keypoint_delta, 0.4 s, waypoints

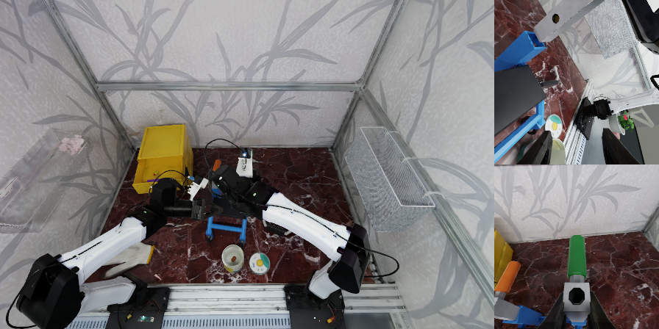R 6 588 457, 13 41 90, 99 -2 -13, 22. L -96 675 353, 95 29 12, 31 -82 -48, 49. Camera 903, 1 77 64, 100 -1 0

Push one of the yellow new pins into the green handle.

R503507503510502497490503500 L500500500499503502502495498
